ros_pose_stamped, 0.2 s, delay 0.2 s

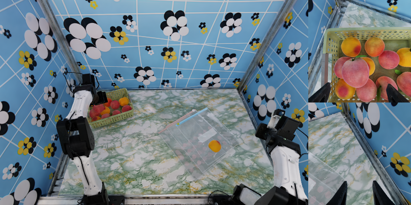R 287 -473 189, 66 -35 -66, -46 -89 0, 39. L 506 406 152, 47 16 -87, 34 -94 1, 87. Camera -108 61 884, 64 0 -77, -1 -100 -1
right_pose: {position: {x: 0.2871, y: -0.4735, z: 0.1891}, orientation: {x: 0.886, y: -0.214, z: 0.399, w: 0.099}}
right_gripper: {position: 0.0388}
left_pose: {position: {x: 0.5058, y: 0.4057, z: 0.1520}, orientation: {x: -0.953, y: -0.165, z: -0.251, w: 0.040}}
left_gripper: {position: 0.0867}

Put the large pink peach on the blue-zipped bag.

right_pose: {position: {x: 0.2871, y: -0.4735, z: 0.1892}, orientation: {x: 0.886, y: -0.214, z: 0.399, w: 0.099}}
right_gripper: {position: 0.0382}
left_pose: {position: {x: 0.4964, y: 0.4092, z: 0.1498}, orientation: {x: -0.953, y: -0.178, z: -0.239, w: 0.045}}
left_gripper: {position: 0.0871}
